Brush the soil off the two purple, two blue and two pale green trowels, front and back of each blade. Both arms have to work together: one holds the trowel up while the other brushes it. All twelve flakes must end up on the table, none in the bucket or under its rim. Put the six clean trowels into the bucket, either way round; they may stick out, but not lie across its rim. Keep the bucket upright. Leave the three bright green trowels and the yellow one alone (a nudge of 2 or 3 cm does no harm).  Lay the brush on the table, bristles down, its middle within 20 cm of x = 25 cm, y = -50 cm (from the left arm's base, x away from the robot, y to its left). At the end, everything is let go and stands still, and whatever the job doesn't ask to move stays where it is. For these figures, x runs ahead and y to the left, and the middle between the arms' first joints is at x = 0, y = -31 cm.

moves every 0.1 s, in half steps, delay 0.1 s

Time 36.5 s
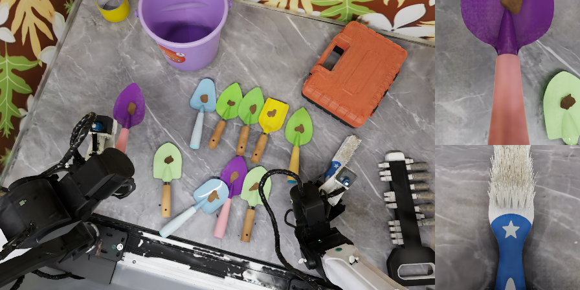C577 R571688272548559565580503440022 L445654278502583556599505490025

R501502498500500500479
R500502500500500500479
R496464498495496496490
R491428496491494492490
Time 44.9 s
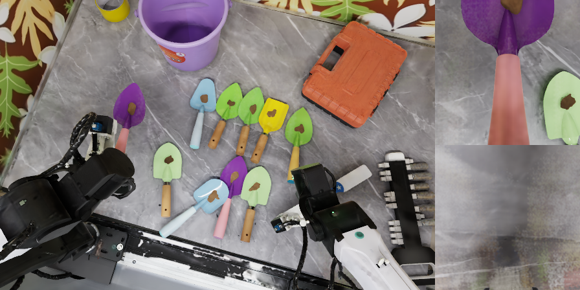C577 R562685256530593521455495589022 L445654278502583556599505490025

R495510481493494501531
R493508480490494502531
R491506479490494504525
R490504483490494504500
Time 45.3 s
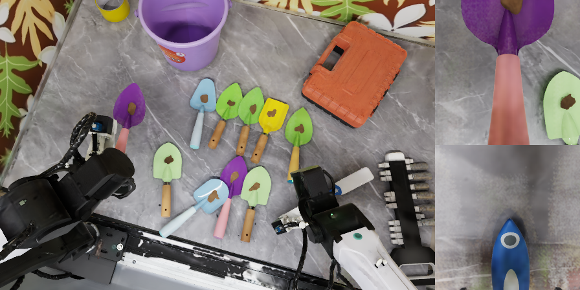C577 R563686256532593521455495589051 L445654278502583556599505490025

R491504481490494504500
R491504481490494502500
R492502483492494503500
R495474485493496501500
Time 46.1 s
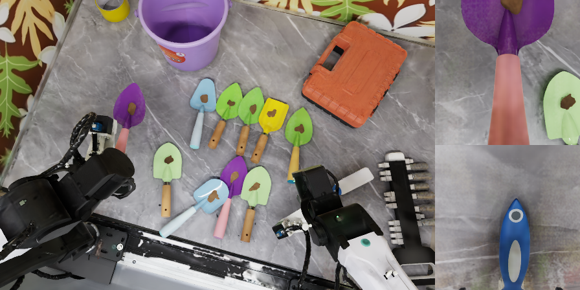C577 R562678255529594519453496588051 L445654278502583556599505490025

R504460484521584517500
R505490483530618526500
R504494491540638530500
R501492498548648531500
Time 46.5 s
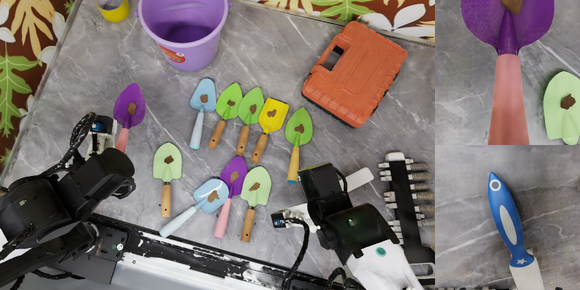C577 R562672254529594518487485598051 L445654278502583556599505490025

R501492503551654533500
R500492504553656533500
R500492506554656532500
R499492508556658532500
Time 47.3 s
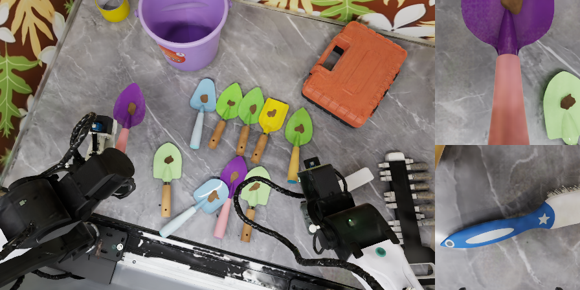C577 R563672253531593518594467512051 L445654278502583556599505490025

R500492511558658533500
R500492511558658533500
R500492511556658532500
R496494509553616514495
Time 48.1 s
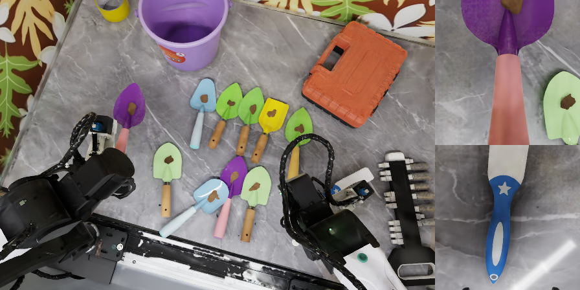C577 R560673252539589522555497416047 L445654278502583556599505490025

R513496516535518469500
R511494515536514467500
R507494514530512469500
R513490516525512478500
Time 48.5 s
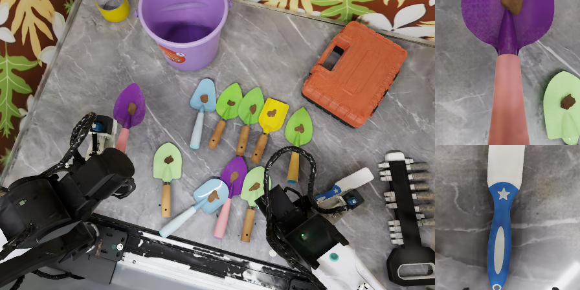C577 R559674252551581529552498414047 L445654278502583556599505490025

R516486518521510485500
R515486515517508490500
R512488514514506493500
R511490511511504494500
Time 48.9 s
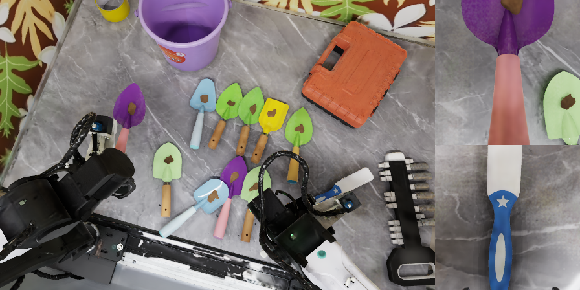C577 R560674252556576532549500413047 L445654278502583556599505490025

R507492509509504495500
R506494507506502496500
R503498503
hold
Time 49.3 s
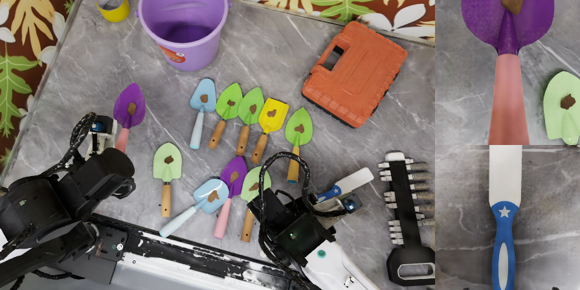C577 R561672253559573534548503412047 L445654278502583556599505490025

hold
hold
hold
R506514507
R513526514500502500500
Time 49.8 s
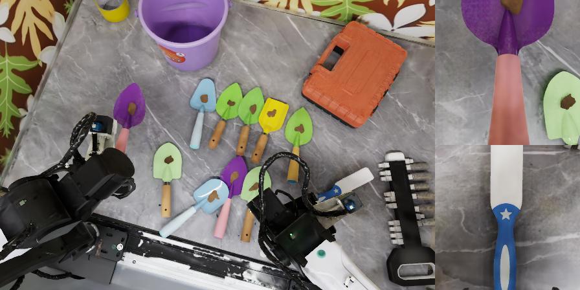C577 R561672254559573535548504412047 L445654278502583556599505490025

R516536520
R515538526500502500500
R509540525
R505538524
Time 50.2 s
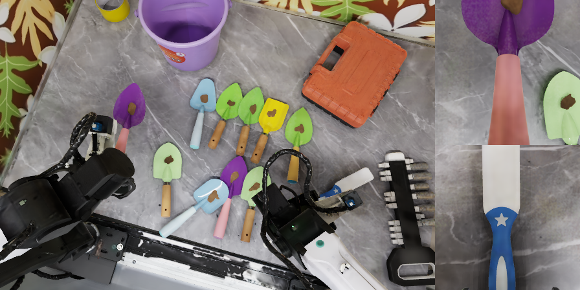C577 R564678255561573532545503411047 L445654278502583556599505490025

R501528518
R499522517
R500520515
R502520512
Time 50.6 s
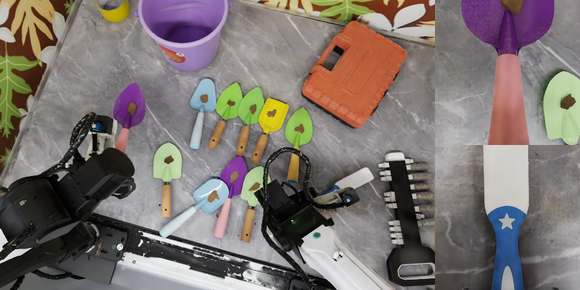C577 R565683257560573533545503411047 L445654278502583556599505490025

R502520510
R501516509
R501516509
R501516507
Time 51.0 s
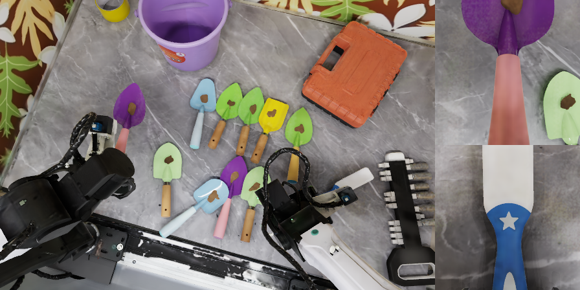C577 R565686258560573533545504411047 L445654278502583556599505490025

R501512507
R500506506
R500500506
R498500504
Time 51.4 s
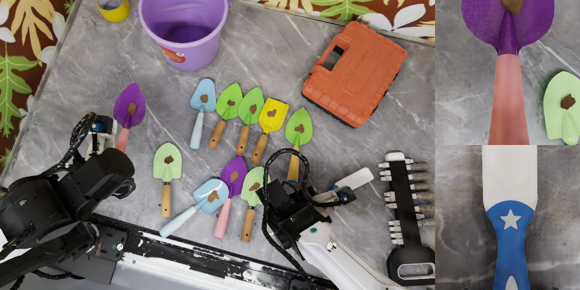C577 R565688258560573534545504411047 L445654278502583556599505490025

hold
hold
R499500502497498501460
R501500503497498501460
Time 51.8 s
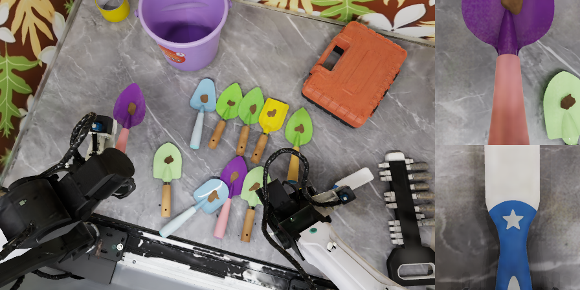C577 R565688258560573534546504411037 L445654278502583556599505490025

R499500502499498502474
R497500501499498502479
R496500500499500502479
R498500499499500502479
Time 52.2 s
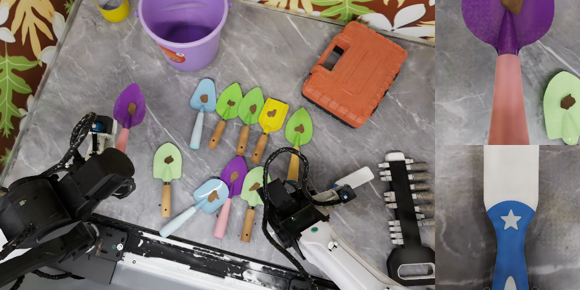C577 R566688259560573534546503411022 L445654278502583556599505490025

R498462499
R499424497
R496388500502498501490
R493374501502494501490
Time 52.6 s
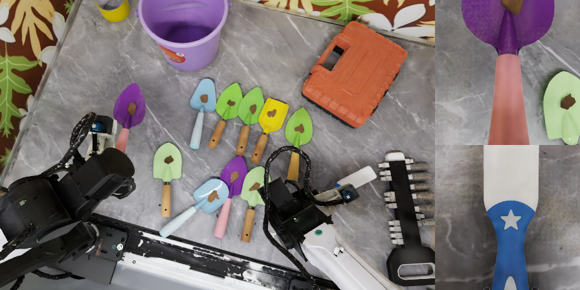C577 R565682259559573535546505411022 L445654278502583556599505490025

R485388500498482495490
R475402502495468491490
R460426511498456488490
R453440524502452490490
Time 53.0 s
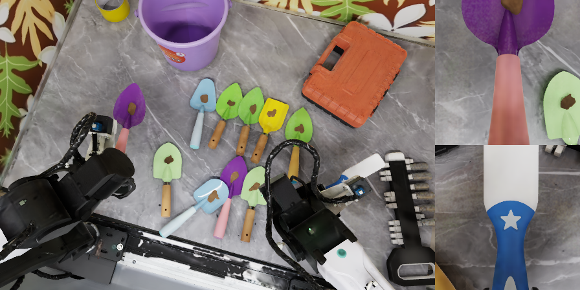C577 R561666262554573542554508416022 L445654278502583556599505490025

R449456533507450490490
R443462541510448491490
R438464550515446495490
R434468553517446496490
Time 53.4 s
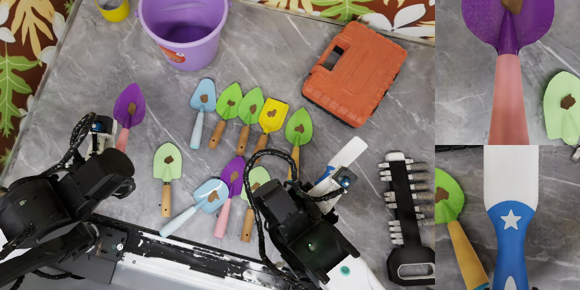C577 R554661265545571554574504433022 L445654278502583556599505490025

R432474552516444498490
R427478549515444500490
R422476550514442502490
R417472552516440504490
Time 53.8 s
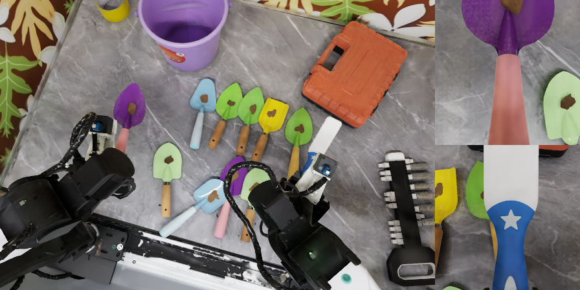C577 R546660271532568566589503454022 L445654278502583556599505490025

R415470553517440505490
R415468553519440506490
R415466553519440506490
R413466552518440508490
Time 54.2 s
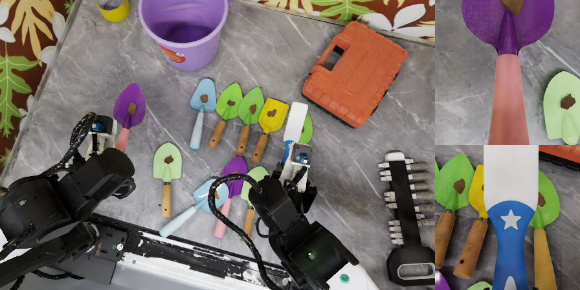C577 R535658277513566574598503480022 L445654278502583556599505490024

R415468553518440508490
R413470552518438508490
R411466551518438508490
R409462551520438509490
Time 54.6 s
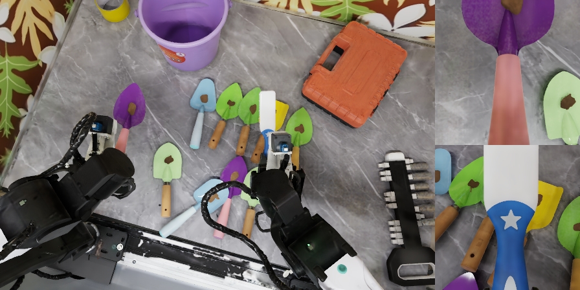C577 R526658282493565576600503507022 L445654278502583556599505490024

R406454552522436509490
R402442556525436513490
R402434558527436514490
R400434556527436514490
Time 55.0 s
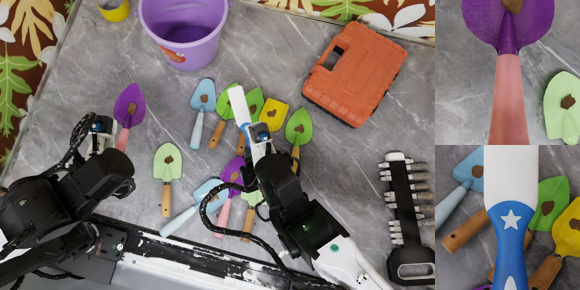C577 R516660287473565571594502534022 L445654278502583556599505490024

R403436550525436513490
R406438547525436513490
R407438545525434513490
R410440544525434513490
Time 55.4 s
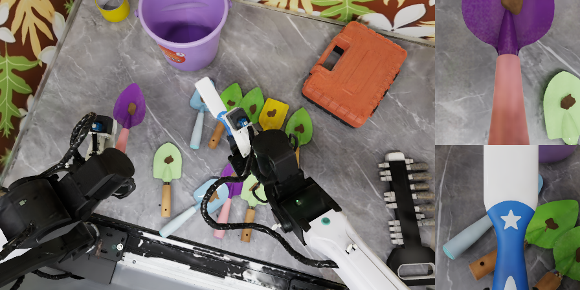C577 R506657294454562563582502558022 L445654278502583556599505490024

R409442542523434512490
R411446536521434511490
R411452530519434510490
R413460526518434508490
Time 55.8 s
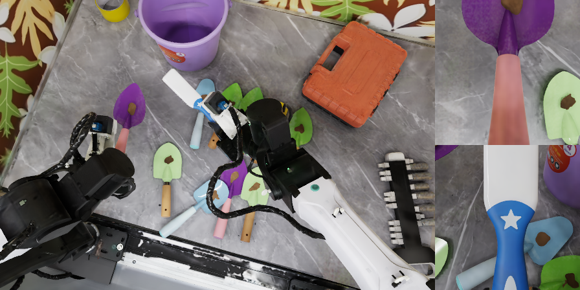C577 R494653301437557552563499578022 L445654278502583556599505490024

R406470521517436507490
R401474519515436506490
R423478507510450507490
R421484497508458508490
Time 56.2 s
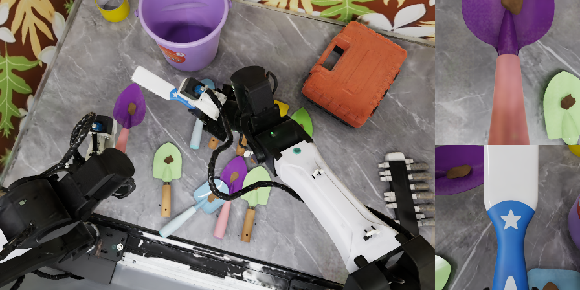C577 R483652308425555537541494591022 L445654278502583556599505490024

R417490486505464509490
R408490492505466509490
R430490490503474508490
R445490492503482508490
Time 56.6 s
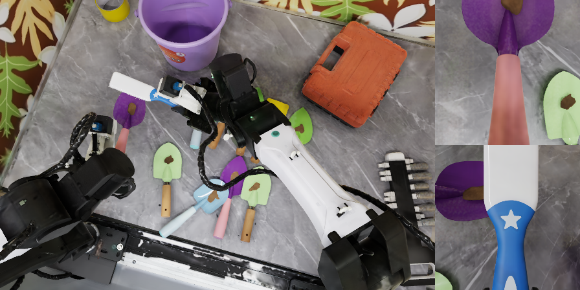C577 R472653308421555527527492596022 L445654278502583556599505490024

R454486491502486510490
R448486493504488510490
R448486493502490510490
R452486495502490510490
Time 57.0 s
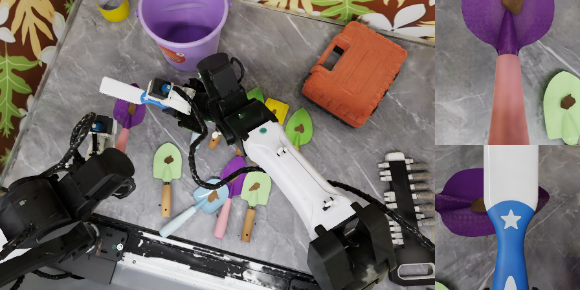C577 R468655308420555524523492597022 L445654278502583556599505490024

R459482500504492510490
R464484502502494510490
R465484500502496510490
R462484501502496510490
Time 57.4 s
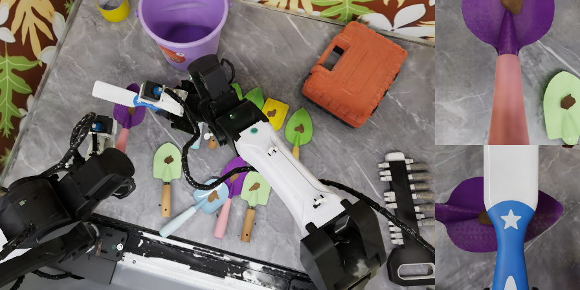C577 R464656307420555522521492597022 L445654278502583556599505490024

R465482500502496510490
R471480503502496510490
R477478503502496510490
R479478504502498510490
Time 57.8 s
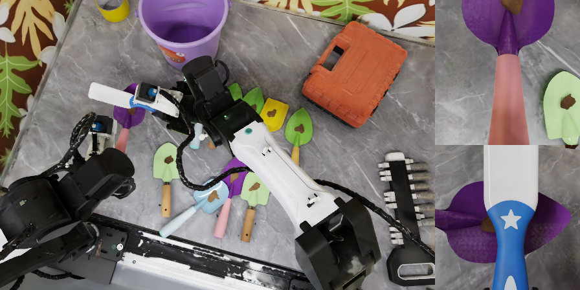C577 R462656307420555522521492598022 L445654278502583556599505490024

R481480503502498510490
R480482502502496510490
R481482503502496510490
R484482502503496508490
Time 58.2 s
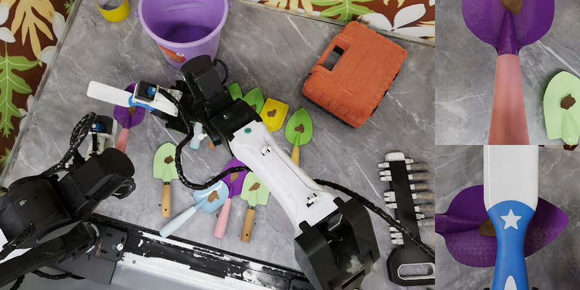C577 R461656307419555522521492597022 L445654278502583556599505490024

R490486498501496507490
R494490498
R496494498
hold
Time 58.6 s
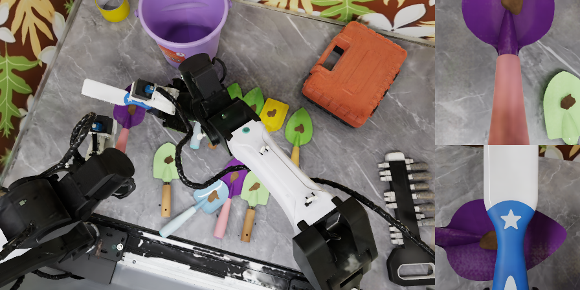C577 R459654307417552521520492598022 L445654278502583556599505490024

hold
hold
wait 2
L499470502
L500440506
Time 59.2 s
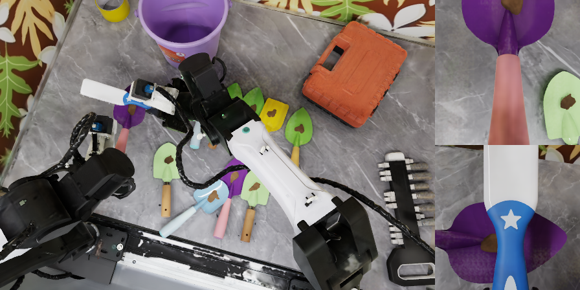C577 R459653307417551521519492598022 L445654278502583556599505490024

L500434506
L501448503
R503506499 L500470496
R514516497 L504474495
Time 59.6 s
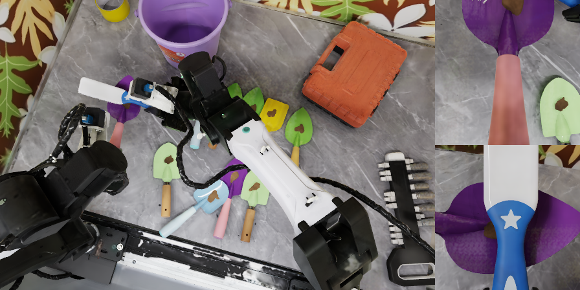C577 R459652307416550521519491598022 L445646279502583556600504491025

R526518496 L507472499
R541522496 L508474501
R554524490498502495490 L512474503
R567518491498504495490 L517472507507502494490
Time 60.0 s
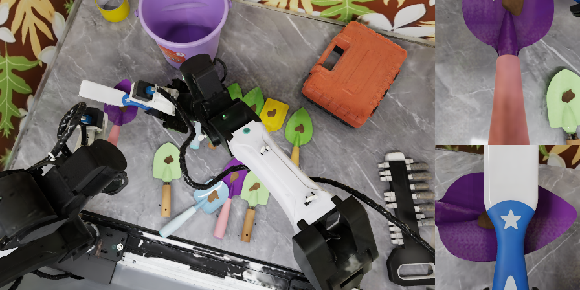C577 R459654307415549519518492598022 L444646277499585553599507491025

R573512492500504494490 L515468511511500494490
R575508493499504493490 L509470515510498496490
R577510491499504491490 L502474516512494497490
R567502507498506490490 L495506517512492498490
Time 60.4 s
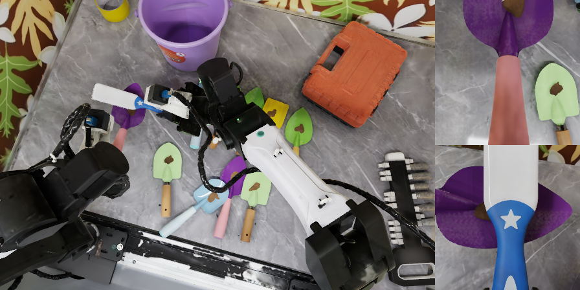C577 R466654305414547519517491598022 L447645276504586552599504486025

R558496516496506490490 L487532514511488500490
R547494522496506490490 L488552512509488499490
R525478519499502493490 L512544498503494497490
R511476515 L531524494504496495490
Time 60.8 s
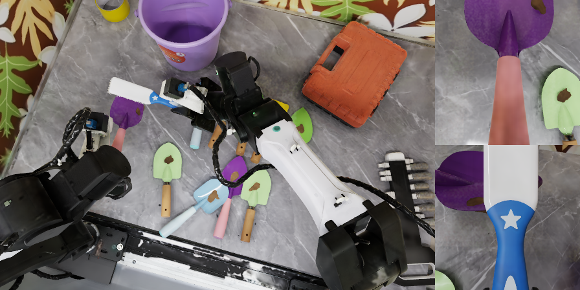C577 R474653309416550521520493598022 L445650277501584554599505490025

R506486511 L539508490504498495490
R508498506497498497490 L535510489
R509502504 L525508491
R507500503 L521506491
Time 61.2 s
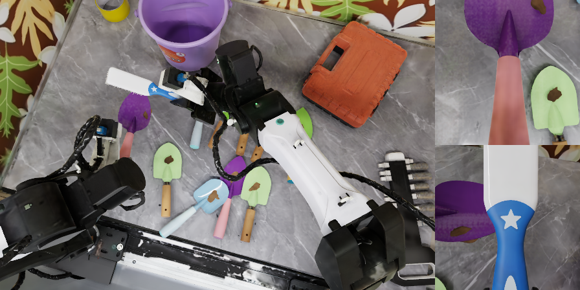C577 R474649311416550522520492598022 L449652275502583555599505490025

R505494504 L520504493
R505492504 L518502493
R505492504 L521502491
R506494502 L518500494
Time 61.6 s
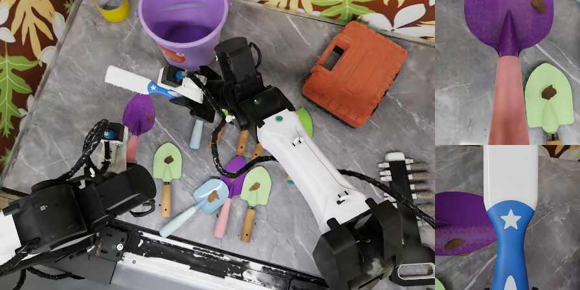C577 R473649312416550521520492598022 L452653274501583556600504492024

R506498500 L512498497
R507500499 L507498499
R507500499 L507498499
R506500500 L507498499
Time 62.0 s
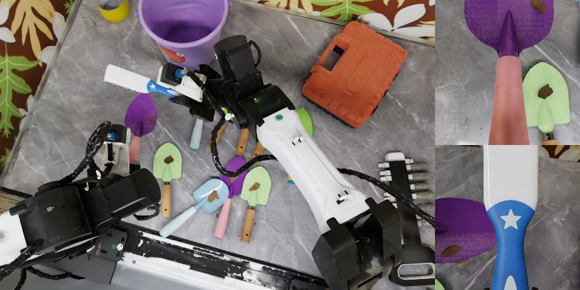C577 R473648312416551521520492598022 L453653273501583556600504493024

R506500500 L507498499
R506498500 L504498500
R504498500
hold
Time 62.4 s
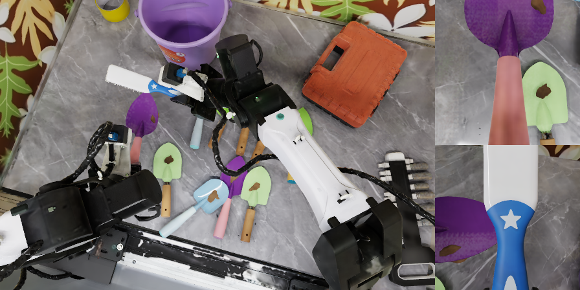C577 R474648312417551521520492598022 L453653273501583556600504492024

hold
hold
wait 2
R520516484496500498490 L488500512
R539534469490502498490 L474500526
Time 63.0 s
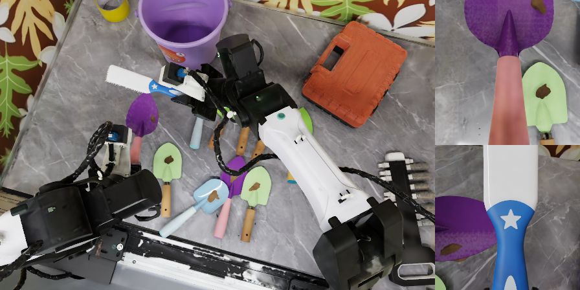C577 R474648312416551520519492598022 L454653273501583556600504492024

R540536467490502498490 L472500525
R535514463495502513490 L482490516492496483490
R521482465502502531490 L497486507484494471490
R508444477497504542490 L505476509479490458490
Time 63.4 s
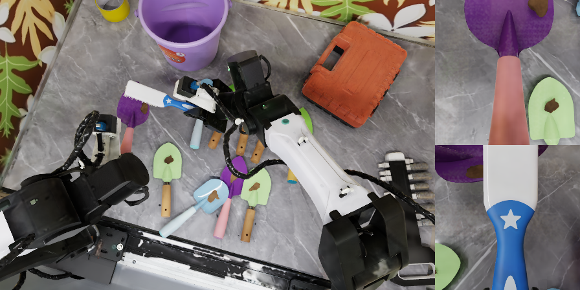C577 R480660307417554516520502598022 L449651278501582557600501497024

R493412501491506546490 L513464510480488450490
R479398519487508547490 L519458510480490446490
R471406518482508547490 L520460509480490444490
R465418516478506547490 L523458508480490444490
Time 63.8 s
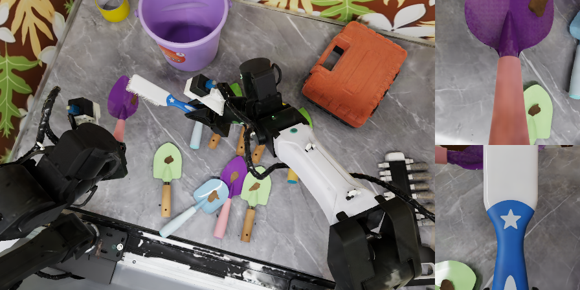C577 R480655306409539515522514596022 L447645282511585551597480512024

R463430517476506546490 L523456508481492442490
R463448517471506544490 L525452508482492440490
R463460517469506543490 L522452509482490440490
R460462513467506542490 L525454508482492440490
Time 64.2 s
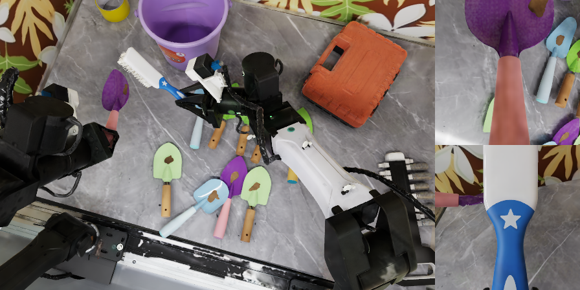C577 R476646310404521516522530593022 L446639286526584547587459526024

R457458510469506543490 L522454509480492439490
R456454507471506544490 L520452509481490438490
R457452510471508544490 L520448509481490438490
R458448513472510545490 L520448509482490436490
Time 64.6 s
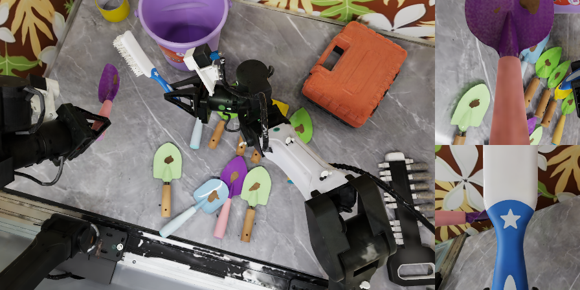C577 R470643312401506515516550585022 L444633290539580546571442540024

R458442517472512547490 L518446510483490437490
R460436518473514547490 L516446509484490435490
R462434519473514547490 L516442509484490435490
R459440515473516549490 L515440511484490435490
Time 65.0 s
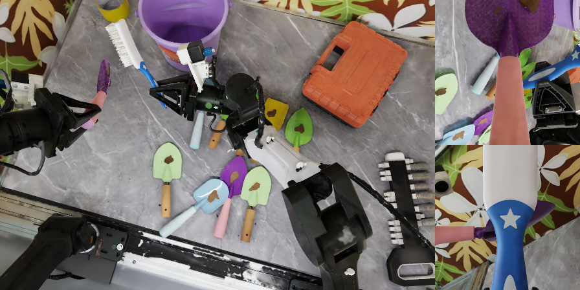C577 R463640313402491518508565576022 L442627294552572546549430553024

R454444511471516548490 L514438513484490435490
R459452511480514537490 L510438513487490434490
R466454514486512527490 L508438512487488434490
R475456518495512517490 L505436515489488434490
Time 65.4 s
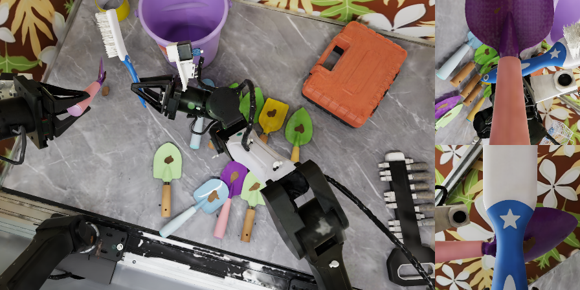C577 R455636314405478522499575566022 L440621297563561548523426564024

R481460520498512514490 L504434517491488433490
R478486510498512510490 L508444512496494448490
R477514499495510507490 L514456504501502461490
R477540484492508503490 L519470497503508473490
